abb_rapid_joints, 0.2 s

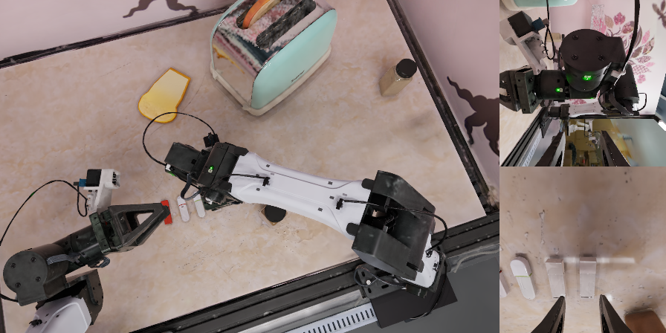R joints 50 125 97 -61 -1 49, 271 16 41, 0 4 -100, 0 -100 -4, 35. L joints -1 86 20 75 80 -100, 252 133 206, 14 -99 2, 1 2 100, 33. Camera 164 7 750, 21 -8 -97, -30 -95 1
T_ROB_R: MoveAbsJ [49.7,124.5,96.6,-60.6,-1.1,49.4], vmax, fine, tool0;
T_ROB_R: g_MoveTo 34.7;
T_ROB_L: MoveAbsJ [-1.1,86.2,20.1,74.8,80.5,-100.0], vmax, fine, tool0;
T_ROB_L: g_MoveTo 33.2;

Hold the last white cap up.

T_ROB_R: MoveAbsJ [43.4,110.7,90.9,-59.7,-1.2,50.0], vmax, fine, tool0;
T_ROB_R: g_MoveTo 34.9;
T_ROB_L: g_MoveTo 33.6;
